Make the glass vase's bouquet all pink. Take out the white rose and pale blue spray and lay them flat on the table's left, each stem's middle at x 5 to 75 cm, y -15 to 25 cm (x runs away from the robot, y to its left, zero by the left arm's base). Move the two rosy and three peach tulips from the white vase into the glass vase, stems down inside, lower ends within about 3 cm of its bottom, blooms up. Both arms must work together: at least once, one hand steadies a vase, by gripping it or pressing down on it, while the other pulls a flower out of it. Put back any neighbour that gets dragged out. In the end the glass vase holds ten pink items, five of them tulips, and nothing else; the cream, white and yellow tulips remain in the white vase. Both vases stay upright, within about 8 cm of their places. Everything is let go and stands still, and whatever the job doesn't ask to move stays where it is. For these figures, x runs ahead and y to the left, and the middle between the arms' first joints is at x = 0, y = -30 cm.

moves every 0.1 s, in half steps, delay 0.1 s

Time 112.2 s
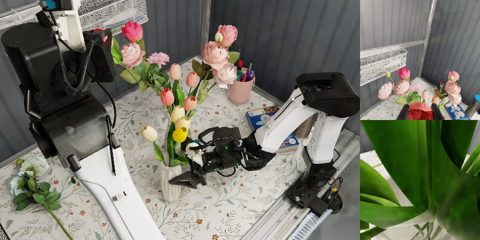C546 R491695383405530491491500600060 L465578377520503598597484481024

hold
L495510503
L492512506495500496490
L495510505
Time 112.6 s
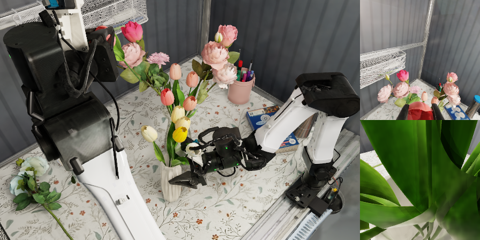C546 R491695383405530491491500600060 L466577376520501598597486480024

L495508503
L495506503
L495506503
L497504503
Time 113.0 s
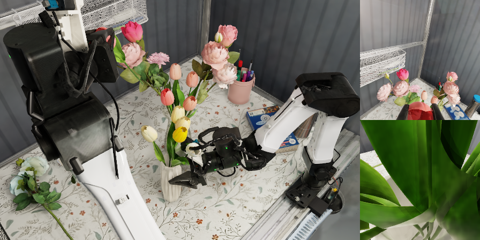C546 R491695383405530491491500600060 L466578377520502598597485481023

L497504503
hold
hold
hold
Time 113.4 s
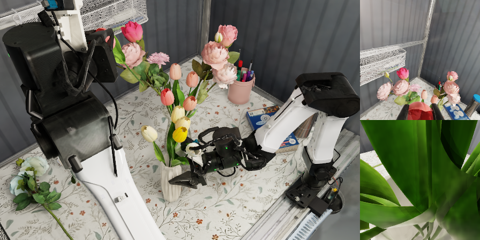C546 R491695383405530491491500600060 L466579377520503598597484481023

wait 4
L506508516500500500506
L514516533500502500500
L524534555496506499500
L533548569490508497500
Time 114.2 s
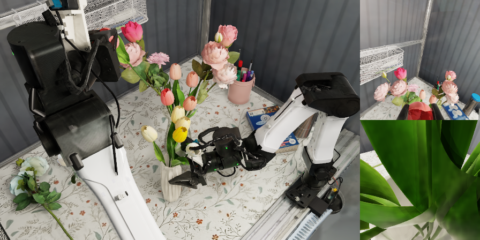C546 R491695383405530491491500600060 L468580379523504597596483478023

L533558574487508496500
L530568577483506495500
L526576572480502497500
L525578565480500498500
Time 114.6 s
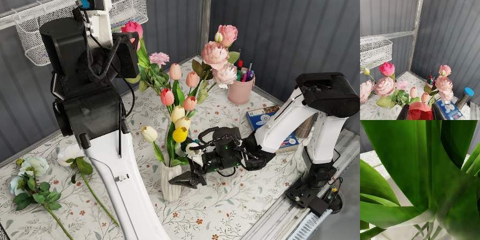C546 R491695383405530491491500600060 L475587388530509595594480472023

L522574556478496504500
L521570552479494509500
L518568549478494513500
L515562544481494516500
